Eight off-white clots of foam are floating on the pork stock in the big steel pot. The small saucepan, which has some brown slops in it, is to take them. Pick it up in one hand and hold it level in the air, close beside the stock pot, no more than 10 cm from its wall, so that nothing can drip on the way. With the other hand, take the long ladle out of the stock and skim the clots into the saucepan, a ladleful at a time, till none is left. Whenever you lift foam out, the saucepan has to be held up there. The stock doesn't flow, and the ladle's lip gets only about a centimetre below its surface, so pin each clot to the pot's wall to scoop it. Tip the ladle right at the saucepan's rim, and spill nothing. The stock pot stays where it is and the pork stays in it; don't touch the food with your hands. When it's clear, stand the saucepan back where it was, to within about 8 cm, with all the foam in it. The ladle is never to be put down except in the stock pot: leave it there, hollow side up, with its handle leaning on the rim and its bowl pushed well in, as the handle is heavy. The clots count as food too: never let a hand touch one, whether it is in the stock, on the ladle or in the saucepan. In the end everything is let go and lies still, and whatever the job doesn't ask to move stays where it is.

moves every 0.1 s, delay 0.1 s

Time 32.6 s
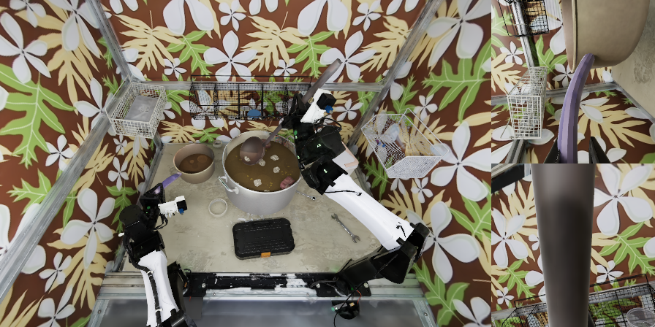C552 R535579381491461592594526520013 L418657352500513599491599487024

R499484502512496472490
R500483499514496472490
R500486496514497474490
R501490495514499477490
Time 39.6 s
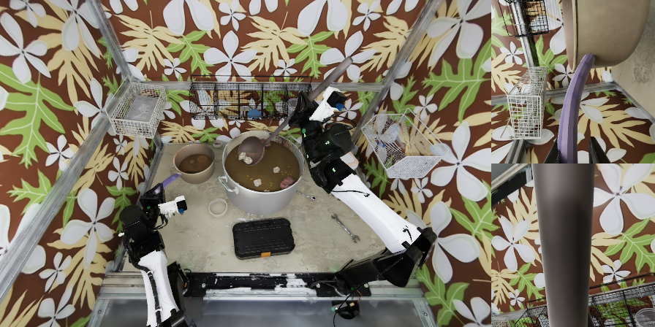C552 R538578381488461591590535527013 L418657352500513599491599487024

R497506504
R497506504
R497505504
R498503502
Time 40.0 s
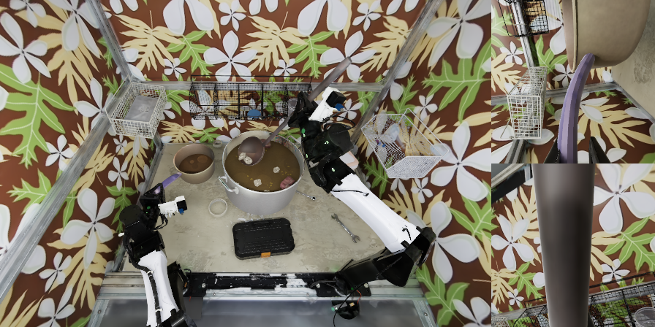C552 R538579381488462592590535526013 L418657352500513599491599487024

hold
hold
hold
R486496492504499491490
R472491484508497482490
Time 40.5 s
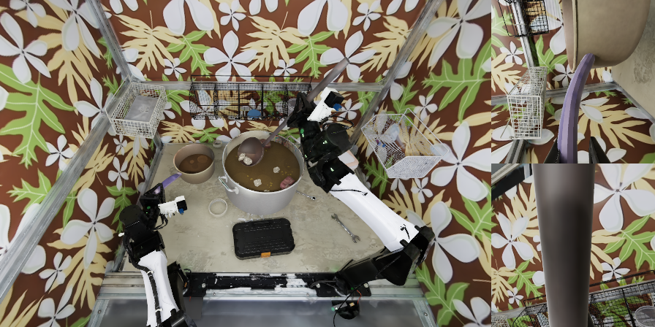C552 R537580382488462592590534526013 L418658352500513599491599487024

R454488471512495475490
R442486462516492470490
R439488454518492472490
R442490451519493474490
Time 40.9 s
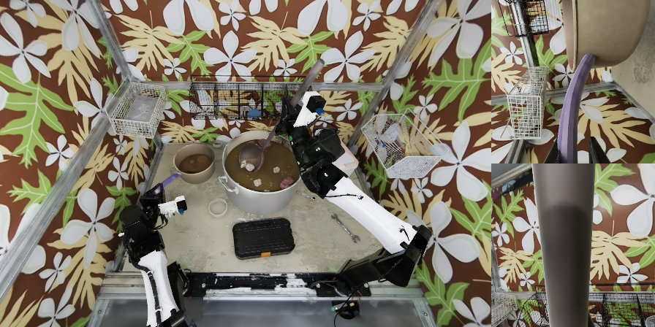C552 R523579373472460587593512535013 L418658352500513599491599487024

R452502456517496481490
R460515463514499486490
R467528474509500489490
R473531481506501491490
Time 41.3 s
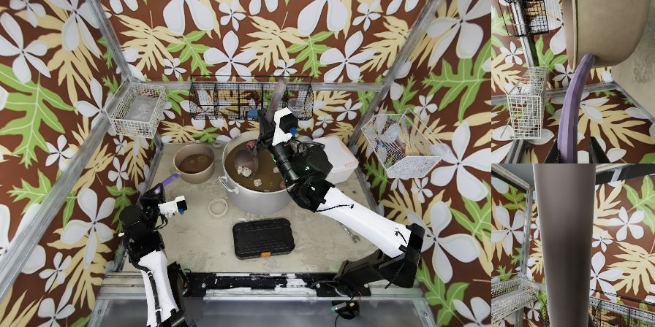C552 R505580359456455578589491545013 L418658352500513599491599487024

R484529492503502493490
R491529500501503494490
R495520502500503495490
R493515501500503496490
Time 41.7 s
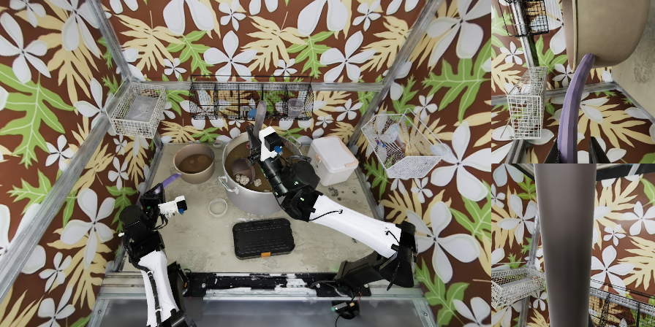C552 R499588355453456577588486546013 L418658352500513599491599487024

R485513496499503495490
R479512492499502494490
R475510489499501495490
R474508489498499496490
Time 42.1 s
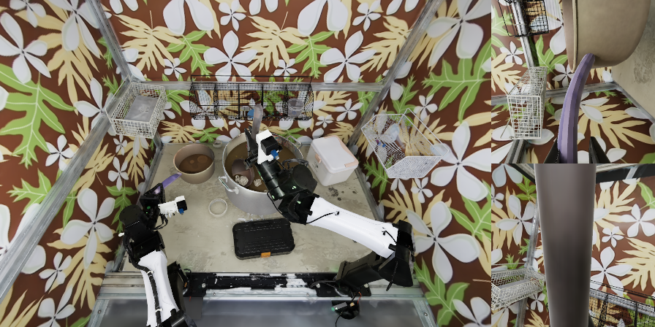C552 R497588353455455577589485543013 L418658352500513599491599487024

R479508491498497499490
R483507493497495502490
R487508496497494503490
R489509497496494504490
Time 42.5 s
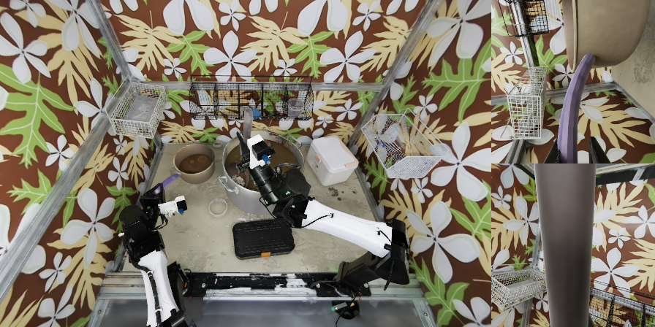C552 R492588349454455577588486545013 L418658352500513599491599487024

R493510502494493505490
R495512506491492506490
R513513521485491513490
R531515536479490519490
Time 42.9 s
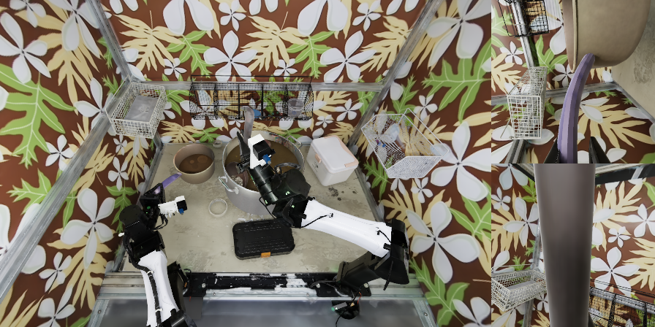C552 R493588350455455577589488545013 L418658352500513599491599487024

R545517544478490522490
R550520545478491523490
R537517531486495514490
R525510517494499505490
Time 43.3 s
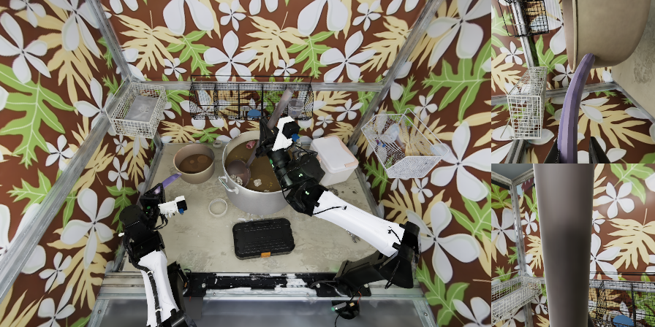C552 R511590365465460585589514543013 L418658352500513599491599487024

R486500483506500490490
R456491458516502479490
R434495443518499477490
R423503442516495478490
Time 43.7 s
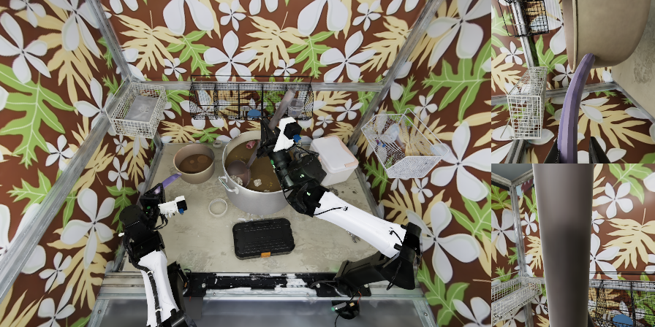C552 R506589360462458583589507544013 L418658352500513599491599487024

R462509480502493494490
R499513512488490508490
R530515535481491517490
R542517542479491520490
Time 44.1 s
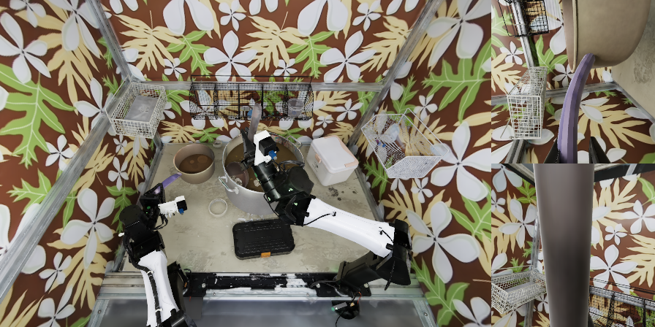C552 R497588354457456579589494545013 L418658352500513599491599487024

R535519534482492517490
R526519525485492513490
R522515520487492512490
R525512521487492513490
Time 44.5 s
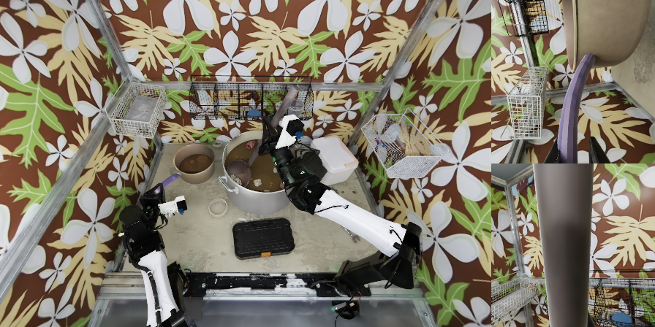C552 R512590367466461585589516543013 L418658352500513599491599487024

R532506524488494513490
R537500525491496514490
R535491523496499511490
R533481521502502508490
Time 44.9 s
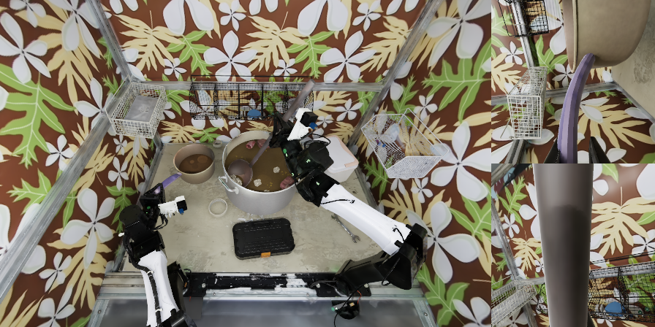C552 R522594376470467589586531541013 L418658352500513599491599487024

R529475519505503505490
R524476519506504504490
R514485513504502503490
R507492507503500502490
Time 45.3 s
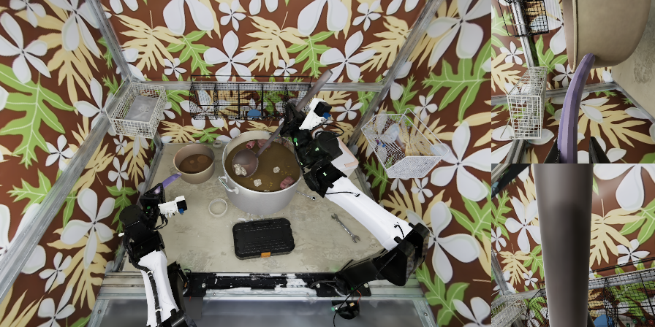C552 R531589383476464590587534536013 L418658352500513599491599487024

R503493502503499501490
R503491499503499502490
R504491499503499502490
R504491499503499502490
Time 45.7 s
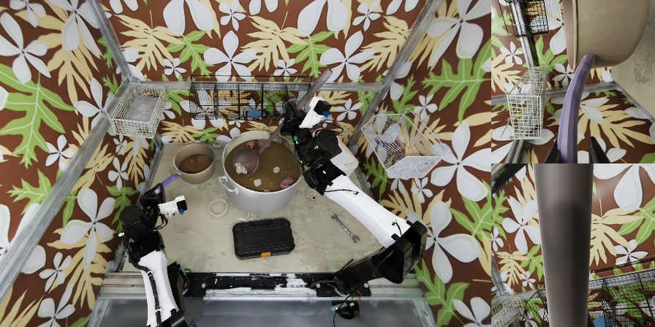C552 R531590384476465590587534536013 L418658352500513599491599487024

R504491499503500502490
R504492499503500501490
R503494499
R501497500
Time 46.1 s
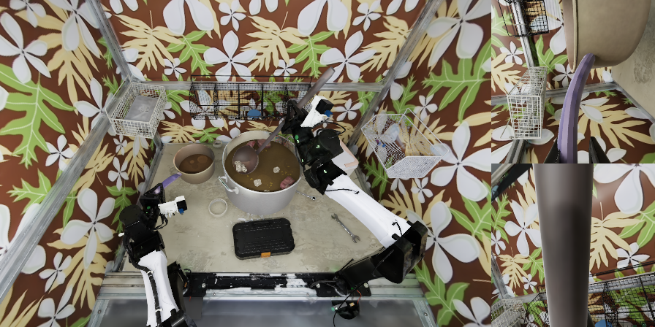C552 R532588384476462589586535538013 L418658352500513599491599487024

hold
hold
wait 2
R499488502498501500490
R499474503497502500490
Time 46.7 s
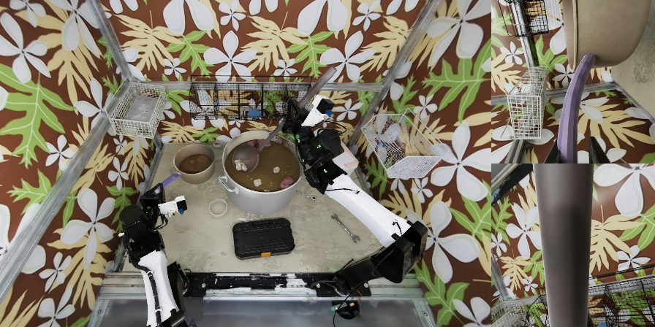C552 R532587384476461589586535538013 L418658352500513599491599487024

R496460500501503507490
R494456496505504513490
R483482498506504517490
R472507502506503519490
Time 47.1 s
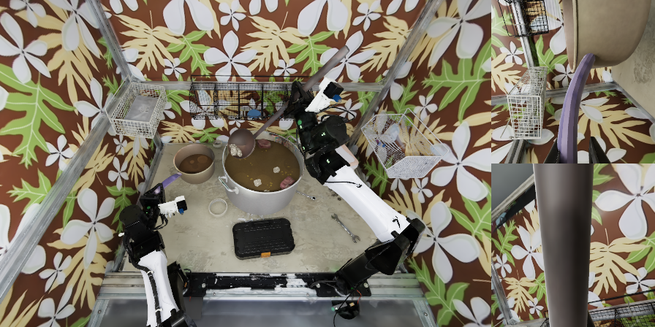C552 R532571384482452586583539539013 L418658352500513599491599487024

R463532509503502518490
R459542513501502516490
R452541511502501510490
R447535506504500506490
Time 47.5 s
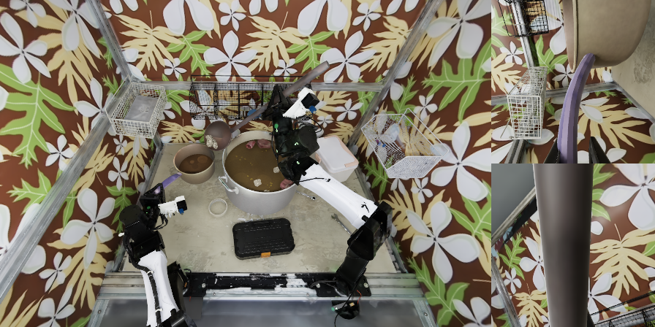C552 R518578387490446584576550541013 L418658352500513599491599487024

R439510490513496493490
R435487475522494483490
R438471461527492475490
R442464453529492472490
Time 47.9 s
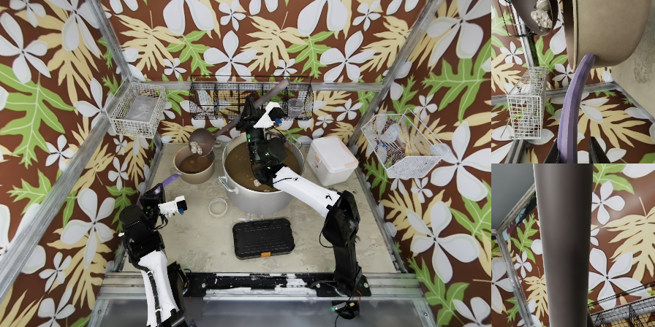C552 R497587388482440578577540549013 L418658352500513599491599487024

R442471448529492470490
R437481447528493468490
R431498448526494466490
R425511449525495464490
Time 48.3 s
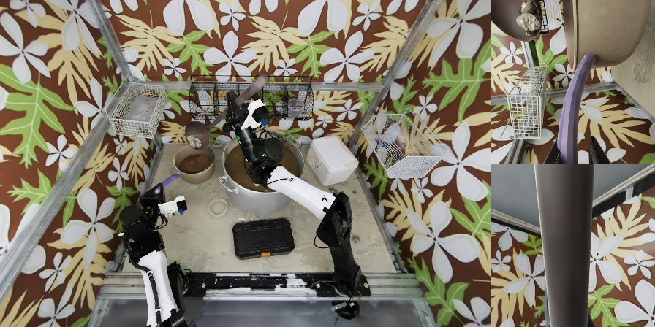C552 R483574373461426555577506563013 L418658352500513599491599487024

R424524449524496463490
R426531448525496464490
R432539447526497466490
R438543445527496468490
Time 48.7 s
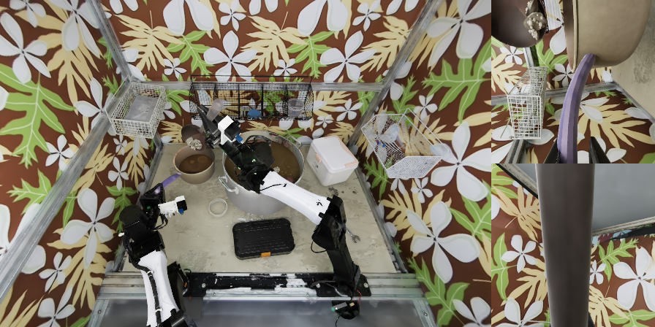C552 R465576357437430533568469566013 L418658352500513599491599487024

R446550447526497471490
R451558449524498472490
R460557464516499476490
R472545474510500481490
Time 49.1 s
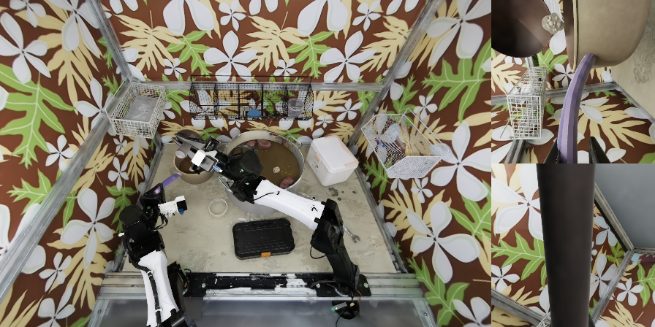C552 R450588340419442511552439559013 L418658352500513599491599487024

R488523485507501489490
R497511492505503494490
R500505495504503496490
R500504495503503496490
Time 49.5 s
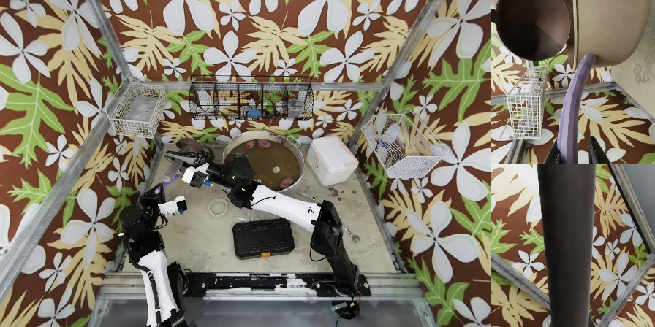C552 R445596336414450507545431558013 L418658352500513599491599487024

R501502495503503497490
R501502496502503497490
R502500496502503497490
R503496496
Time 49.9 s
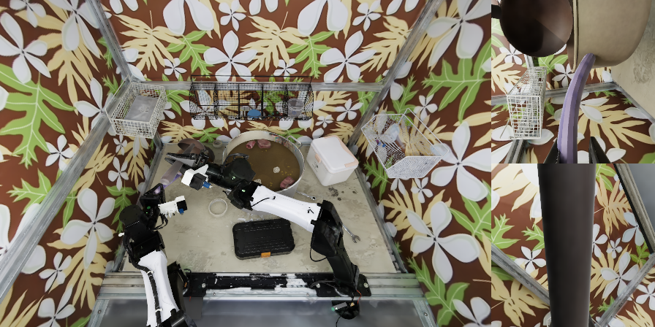C552 R444599337413452507543429556013 L418658352500513599491599487024

R504492496
R504492498
R502496500
R499501502
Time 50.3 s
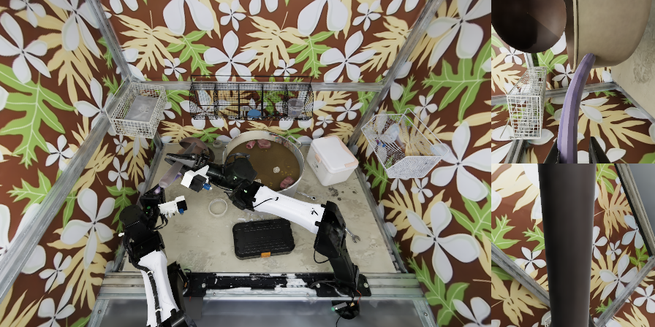C552 R445596335412452507544428554013 L418658352500513599491599487024

R498504503
R498504502
R498504502
R498504501
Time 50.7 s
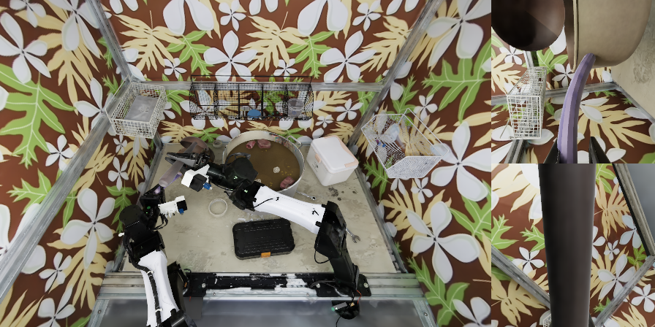C552 R445596335413452508544428554013 L418658352500513599491599487024

R498504501
R498504501
R498504501
R498504501
R498504501
R498504501
R498503501
R498503501
R498503501
R503490512492500503490
R507478524484500506490
R518457537479501512490
